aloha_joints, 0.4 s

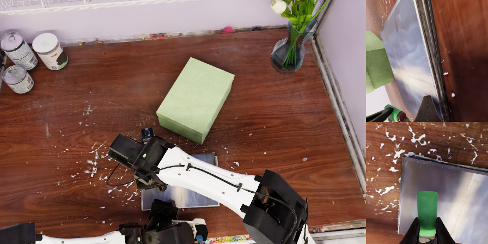R joints 61 124 104 -63 7 47, 231 79 71, 16 5 -99, 23 -97 -1, 23. L joints -76 87 31 -6 -39 40, 166 44 34, 68 -22 -70, -67 20 -71, 0. Camera 9 -6 874, 43 2 -90, 1 -100 -2
[-1.334, 1.517, 0.543, -0.112, -0.678, 0.700, 0.00, 1.067, 2.170, 1.816, -1.099, 0.114, 0.822, 0.25]

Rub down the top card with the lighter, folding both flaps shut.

[-1.334, 1.517, 0.543, -0.113, -0.678, 0.700, 0.00, 1.082, 2.201, 1.825, -1.068, 0.123, 0.871, 0.00]
